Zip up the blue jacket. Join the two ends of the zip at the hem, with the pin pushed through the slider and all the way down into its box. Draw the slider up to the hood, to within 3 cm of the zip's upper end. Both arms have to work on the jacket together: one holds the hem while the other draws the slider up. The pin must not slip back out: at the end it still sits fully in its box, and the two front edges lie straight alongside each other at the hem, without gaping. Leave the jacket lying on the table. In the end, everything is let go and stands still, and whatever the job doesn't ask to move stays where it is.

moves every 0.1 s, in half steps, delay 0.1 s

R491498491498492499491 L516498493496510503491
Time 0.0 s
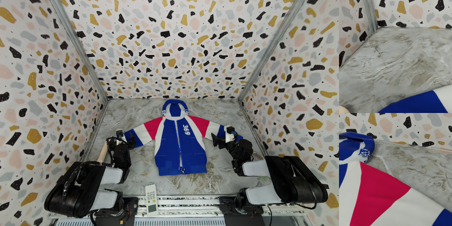C550 R582669356473518594596494529093 L433667346465521591594511533093

R484496480496486495491 L528496486493520505491
R472494464495474493486 L550496475486536508485
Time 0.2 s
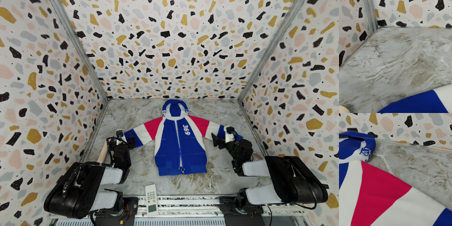C550 R582669355471519594595494530087 L434667346466521592594511533087

R464492453494468490490 L568504464480548512490
R453502437487458486486 L591520455468562517486
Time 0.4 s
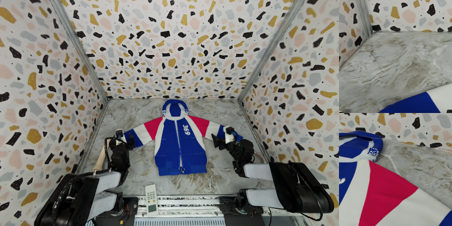C550 R580667353466519592593492536078 L436663345472519594596511526077

R443512425481450485491 L608536446459574521490
R436520414477442483486 L619552438450582525485
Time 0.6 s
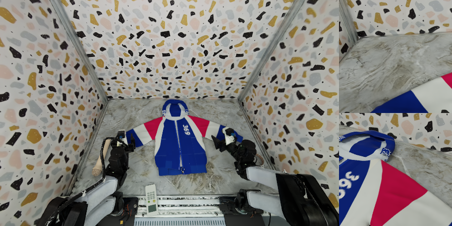C550 R576665349458521588589489545070 L442660342485520597598514512069

R433530410474438481490 L626558433446588527490
R430532408472436480486 L632554431448592528486
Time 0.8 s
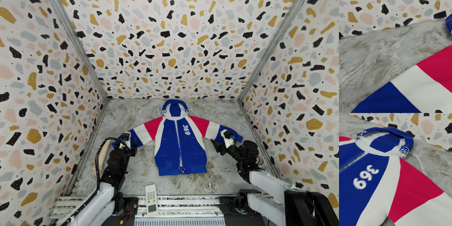C550 R572665343447526581581487557061 L450661338503527596598520492059

R430526408474436481491 L632550427450594527490
R429524406476434482486 L628548422453594527485
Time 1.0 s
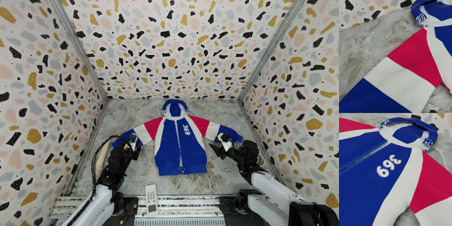C550 R567667337438533571572486568052 L460663335521538590592524469050

R427526400476432482490 L627540420457594524490
R430528399477432483486 L624538420460594523486
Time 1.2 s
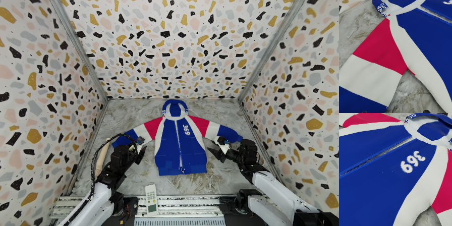C550 R562668331430540559559486579044 L469665330537550578581524446041

R433526399480434482491 L623536419462594520490
R436528401479436484489 L614532422465590517488
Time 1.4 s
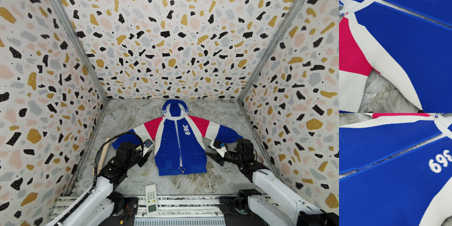C550 R557671324423546545545487589035 L479669326550560562565522427032

R441528405479438484493 L609526423469588515493
R451526416481444485500 L597522428473580512500
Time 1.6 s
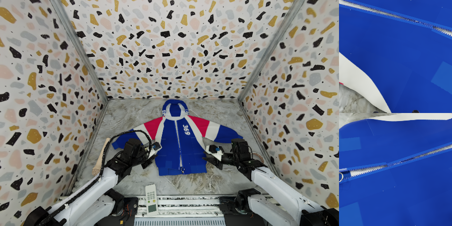C550 R552673317420552530529489595028 L488673321558569543546516413024

R457520426483450489500 L587518434476574510500
R464516437486458492500 L569516442480562507500
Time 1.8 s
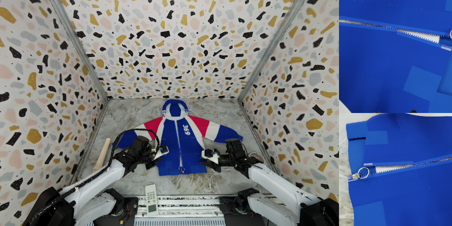C550 R548676311419556516515493599027 L496675317562574526527511404023

R468512446488464493500 L557516447481554505500
R476506457489472496500 L544510454484544505500
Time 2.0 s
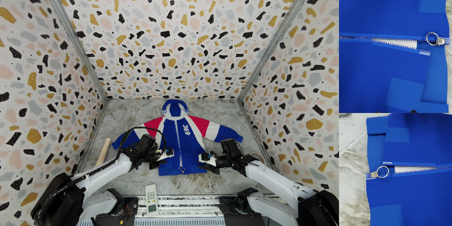C550 R545678307420559506504495600027 L502677315562577513513507401023

R480500466490478497500 L536508460485536503500
R489496478492486498500 L522502469488524500500
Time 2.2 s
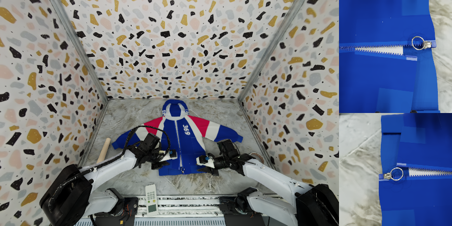C550 R543680304421561500497496600027 L505678313562578505503504400023

R493494484493492501500 L510500474491516500500
R497492489493496501500 L505498478492510498500
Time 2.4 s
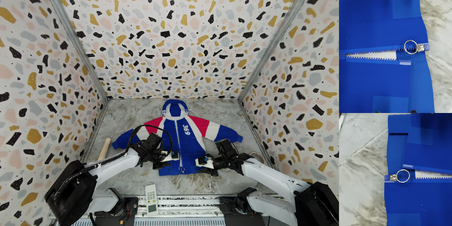C550 R543680303421561497494497600027 L507679312561579501498503400023

R497492489493496501500 L504496480492510498500
R497492489493496501500 L505496482492508498500
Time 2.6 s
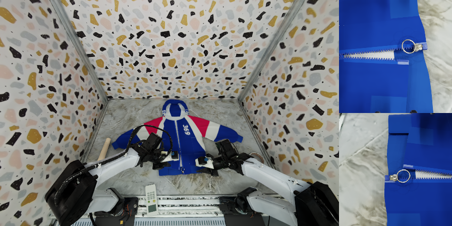C550 R543680303421561497494497600027 L507679311561579501497503400023

R496492491493496501500 L505496482492508498500
R498492492495496502500 L505496487494506499500
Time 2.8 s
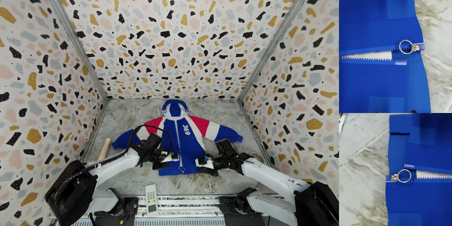C550 R542680302421562496493497600027 L507678311562579499496502400023

R498496492 L503498490
R498496492 L501500494
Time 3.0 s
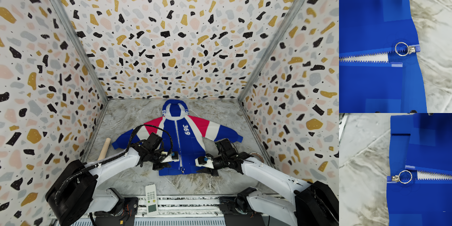C550 R542679302422562495493498600027 L507678310562578497495500400023

R497498496
hold
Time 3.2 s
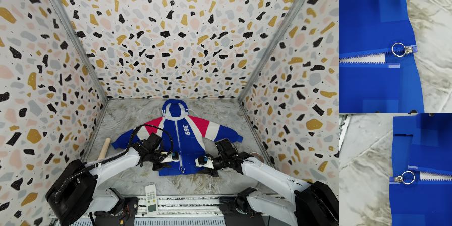C550 R542679301421562494492500600027 L507678309562578496494499400023

hold
hold
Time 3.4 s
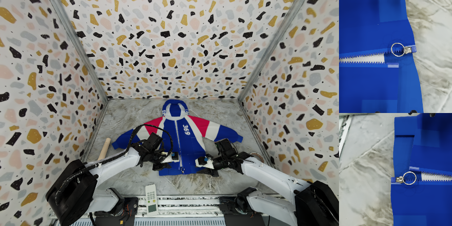C550 R542679301421561493492500600027 L507678309562578495494499400023

hold
R493506501 L509506500
R487514499 L516514500
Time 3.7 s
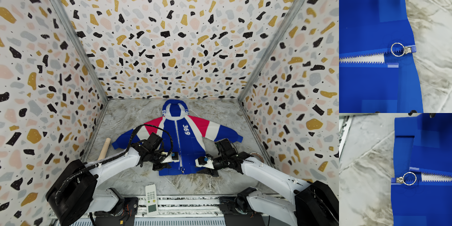C550 R542679301421561493491500600027 L508678309562578495494499400023

R481526501 L525526500
R483536502 L528530507503498499500
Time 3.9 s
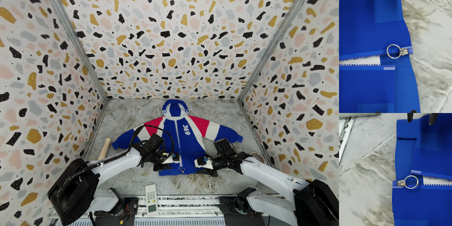C550 R540679301421561492490499599026 L509679308561579493492498400023

R488542500499508497500 L525530509
R493540501499508497500 L515530510
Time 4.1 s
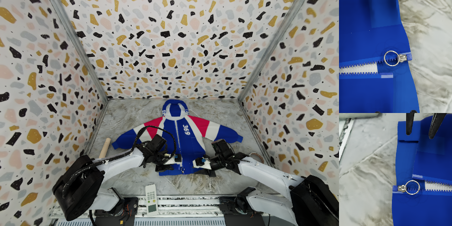C550 R539681300420560491489500599026 L512681307562578492490498401023

R497536505502510497500 L508528511504496500500
R500534509504510497500 L501530510504496500500
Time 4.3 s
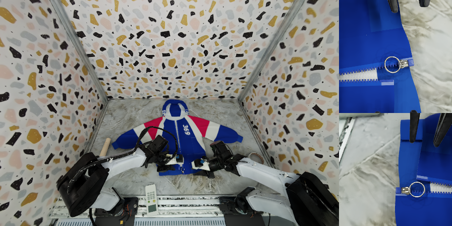C550 R537683300420559490489501599026 L513683308562578492490498401023

R502534508505508496500 L499530506503496502500
R505530507503508495500 L497526505503496502500
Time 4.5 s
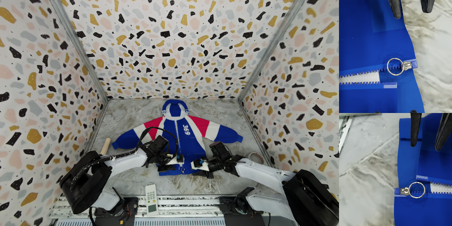C550 R537685300420559491489501599026 L514684308563578492490498401023

R506528506503508495500 L498526503
R507530504503508495500 L495528504503496502500
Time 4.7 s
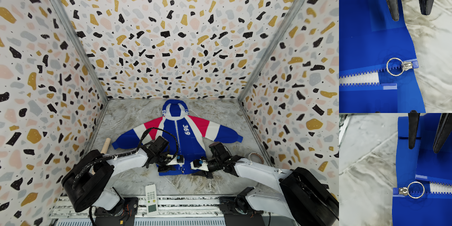C550 R537686300420559492490500599026 L514685308563578492489498401023

R508530502501508494500 L494526503503496504500
R508526502501506494500 L492520502503496504500
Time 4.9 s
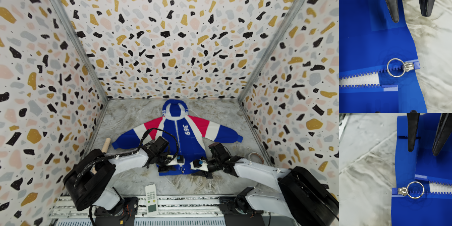C550 R536687300420559492490500599026 L515687308563577492489499401023

R510520503503506495500 L493514505503494502500
R510518503503506495500 L492512502503496502500
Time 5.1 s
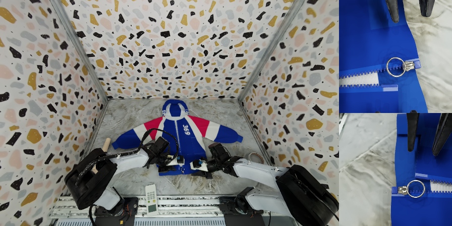C550 R536687300420559492490500600026 L515687308563578492489499401023

R511518501501506494500 L492512502503496504500
R511518501501506494500 L492512502503496504500
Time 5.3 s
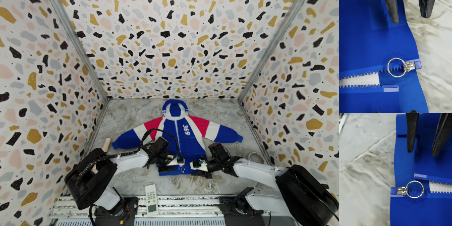C550 R536687301420559492490500600026 L515687308563577492489499401023

R509516500500506496500 L492510502503496504500
R506510501 L495508502
